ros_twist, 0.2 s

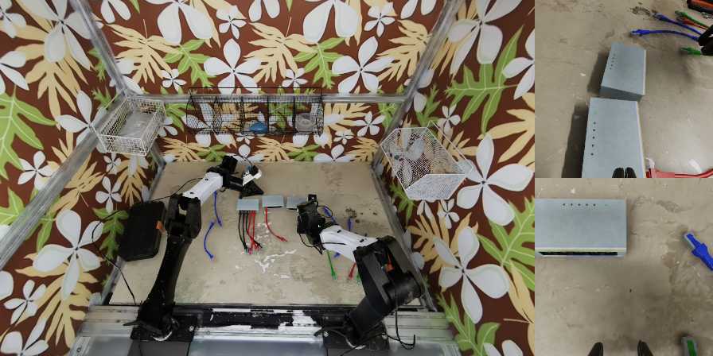R 376 -186 68, 65 -5 -76, -6 -100 2, 24. L 506 17 85, -6 -90 -43, -98 -4 21, 0. Camera -97 -48 886, 65 4 -76, 4 -100 -2

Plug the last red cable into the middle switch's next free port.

right_twist: {linear: {x: -0.027, y: -0.087, z: 0.004}, angular: {x: 0.01, y: -0.04, z: -0.04}}
right_gripper: {position: 0.025}
left_twist: {linear: {x: 0.005, y: 0.000, z: -0.005}, angular: {x: 0.03, y: 0.02, z: 0.03}}
left_gripper: {position: 0.000}
